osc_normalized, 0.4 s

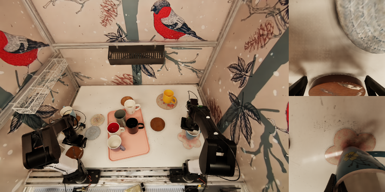R 244 -330 101, 8 -2 -100, -27 -96 0, 6. L 176 387 17, -17 3 -99, -20 -98 1, 92. Camera -127 -65 877, 65 1 -76, -1 -100 -1

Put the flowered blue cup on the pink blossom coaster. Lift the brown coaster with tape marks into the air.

[0.003, 0.000, 0.000, 0.000, 0.000, 0.000, 0.36, -0.059, 0.009, -0.007, 0.000, 0.007, -0.024, -0.99]
